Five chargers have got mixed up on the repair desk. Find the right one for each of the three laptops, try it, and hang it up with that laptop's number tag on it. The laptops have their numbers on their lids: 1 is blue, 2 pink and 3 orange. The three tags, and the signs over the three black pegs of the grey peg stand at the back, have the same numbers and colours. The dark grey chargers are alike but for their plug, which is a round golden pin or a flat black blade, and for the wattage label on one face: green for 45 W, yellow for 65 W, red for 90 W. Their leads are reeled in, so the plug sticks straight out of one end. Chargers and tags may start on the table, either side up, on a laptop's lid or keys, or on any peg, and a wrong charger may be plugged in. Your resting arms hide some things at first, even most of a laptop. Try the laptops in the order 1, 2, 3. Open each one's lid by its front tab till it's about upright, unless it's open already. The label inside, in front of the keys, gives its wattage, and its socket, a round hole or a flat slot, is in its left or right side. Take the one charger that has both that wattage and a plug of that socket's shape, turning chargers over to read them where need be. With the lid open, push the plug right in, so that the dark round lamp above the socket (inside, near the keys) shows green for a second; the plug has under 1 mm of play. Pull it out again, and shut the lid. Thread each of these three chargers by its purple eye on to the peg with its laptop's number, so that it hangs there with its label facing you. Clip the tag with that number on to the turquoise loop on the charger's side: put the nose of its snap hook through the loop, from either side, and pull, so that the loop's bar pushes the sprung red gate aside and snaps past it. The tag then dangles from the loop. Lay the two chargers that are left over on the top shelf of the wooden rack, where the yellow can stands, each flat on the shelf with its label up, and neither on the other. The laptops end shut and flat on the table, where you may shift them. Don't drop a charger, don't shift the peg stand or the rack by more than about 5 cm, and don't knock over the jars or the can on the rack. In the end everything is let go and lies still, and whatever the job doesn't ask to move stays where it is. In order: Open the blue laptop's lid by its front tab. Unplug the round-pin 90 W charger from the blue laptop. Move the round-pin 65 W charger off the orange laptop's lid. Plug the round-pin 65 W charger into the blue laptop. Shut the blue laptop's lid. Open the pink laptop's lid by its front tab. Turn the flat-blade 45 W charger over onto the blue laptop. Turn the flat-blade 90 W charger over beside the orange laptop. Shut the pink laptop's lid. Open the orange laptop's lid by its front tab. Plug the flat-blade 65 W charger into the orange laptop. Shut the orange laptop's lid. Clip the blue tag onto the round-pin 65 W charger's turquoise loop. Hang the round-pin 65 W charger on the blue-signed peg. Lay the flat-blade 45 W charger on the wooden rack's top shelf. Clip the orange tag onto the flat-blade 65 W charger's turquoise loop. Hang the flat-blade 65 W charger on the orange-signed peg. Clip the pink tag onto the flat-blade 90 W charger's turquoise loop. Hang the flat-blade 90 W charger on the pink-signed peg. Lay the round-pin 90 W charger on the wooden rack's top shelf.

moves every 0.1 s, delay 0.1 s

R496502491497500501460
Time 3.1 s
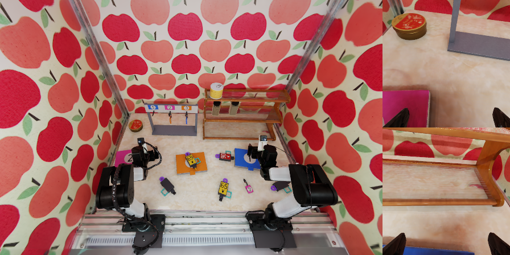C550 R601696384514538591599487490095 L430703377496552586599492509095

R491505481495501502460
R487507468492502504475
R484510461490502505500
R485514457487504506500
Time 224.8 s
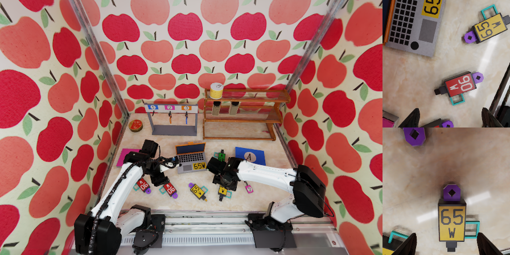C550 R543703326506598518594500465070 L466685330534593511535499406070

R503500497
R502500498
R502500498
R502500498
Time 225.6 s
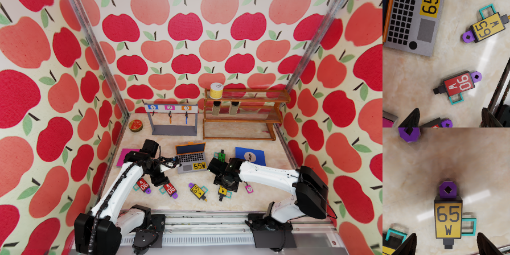C550 R544703325506598516593500464070 L466685330533594510534498406070

hold
R501509502
R502518503500499499500
R501517503
R498519506
R496519508
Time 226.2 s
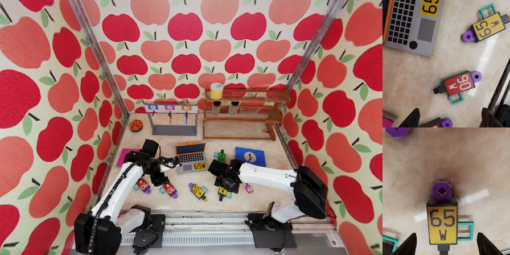C550 R546707324507599516593499464070 L466685330533594510534498406070

R497521507
R498519507
R497515507
R497512506
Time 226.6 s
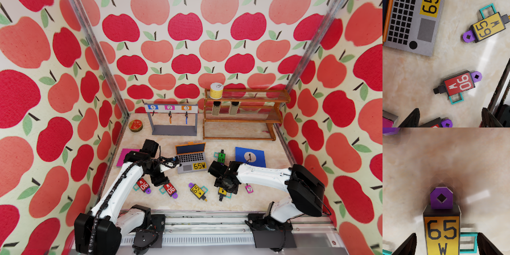C550 R546712325507599516593499464070 L466685330533594510534498406070

R497512506
R497513505
R498514505
R498512505
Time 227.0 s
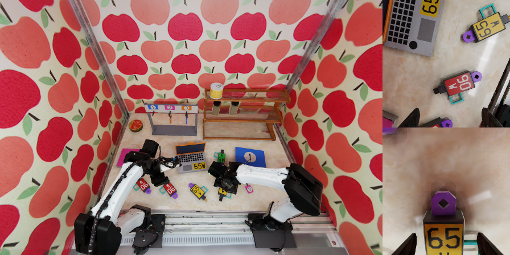C550 R546714325507598516593500464070 L466685330533594510534498406070

R498509505
R498507504
R499506503
R500506503
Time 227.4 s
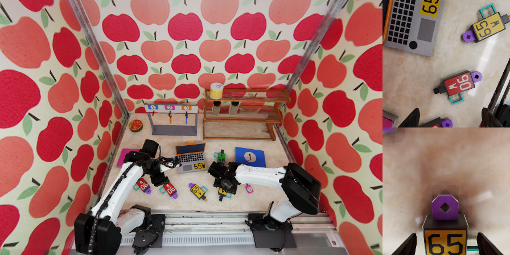C550 R545715326506598516593500464070 L466685330533594510534498406070

R500505503
R500505503
R500504502
R499502502
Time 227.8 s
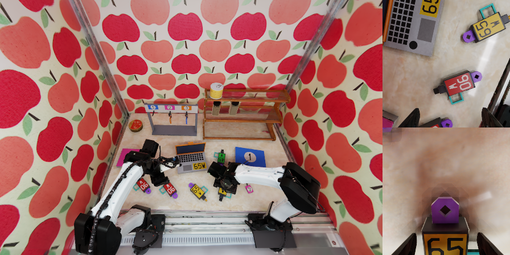C550 R546716326507598516594500465070 L466685330533594510534498406070

hold
hold
hold
hold
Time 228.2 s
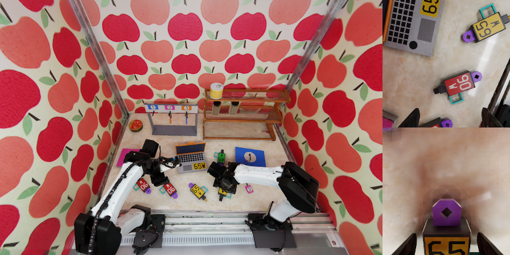C550 R545717326507598516594499465070 L466685330533594510534498406070

R500499500500500500460
R500500500500500500460
R500500500500500500460
R500500500500500500460
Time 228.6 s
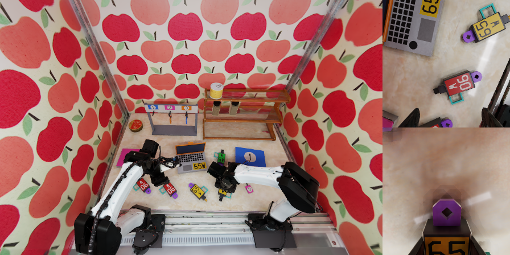C550 R545717326507598516594499465044 L466685330533594510534498406070

R500500500500500500460
R500500500500500500460
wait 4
R500490500
R500481500
R500469501500497500490
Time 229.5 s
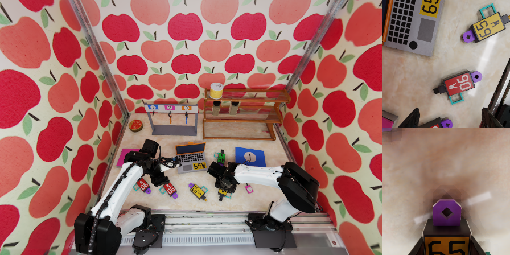C550 R546716326508599515594498465044 L466685330533594510534498406070

R497458502501495501490
R495464503502488502490
R496476501501481501490
R499489499500476500490
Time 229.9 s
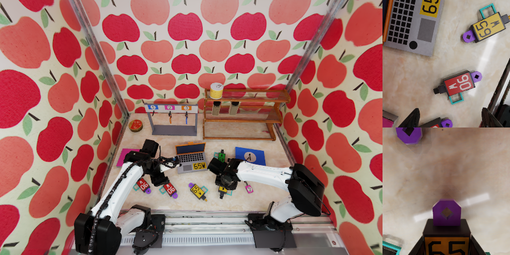C550 R545708327505598517596500471044 L466685330533594510534498406070

R497493500500473500490
R495493501500472501490
R493494500500471502490
R492495500500471502490
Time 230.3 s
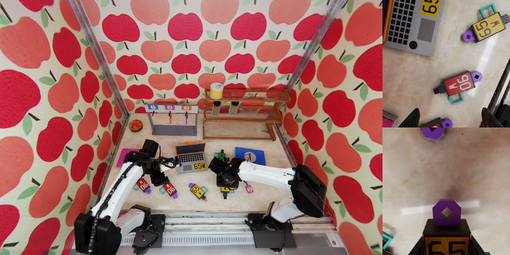C550 R545707327504598517600496499044 L466685330533594510534498406070

R492496501501471503490
R491496501501471504490
R490495501501471504490
R489495502501471504490
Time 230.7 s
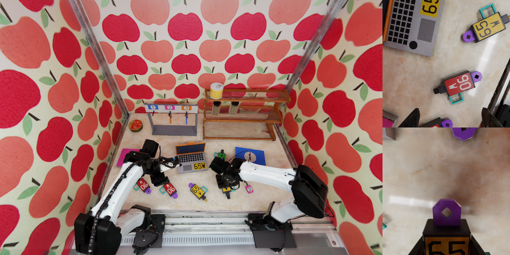C550 R544708328500599516597496526044 L466685330533594510534498406070

R488496502501471505490
R490501501501478505490
R491505500501484504490
R492506500501489505490
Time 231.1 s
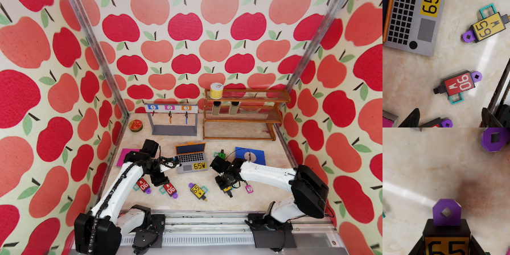C550 R543709328497599515589496545044 L466685330533594510534498406070

R491506501501492505490
R492507501501495504490
R492507501500497504490
R492508501500498504490
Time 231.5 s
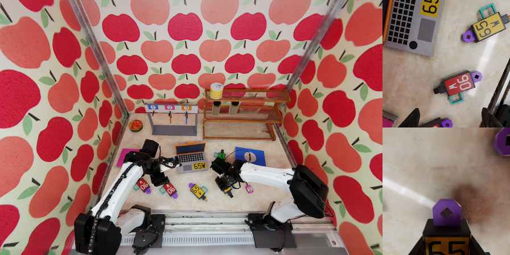C550 R543712328495599516586496551044 L466685330533594510534498406070

R493507500500499504490
R493504500500499504490
R493501501500499504490
R493500501500499504490
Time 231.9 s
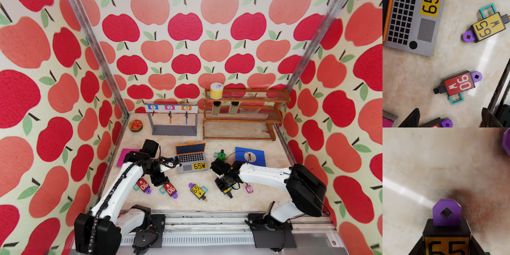C550 R542714328494599516585497552044 L466685330533594510534498406070

R494499500500500503490
R494499499500500503490
R495500499
R495500499
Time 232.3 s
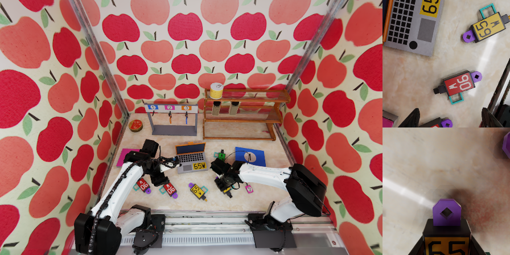C550 R542714329493598516585497552044 L466685330533594510534498406070

R496500499
R497499499
hold
hold
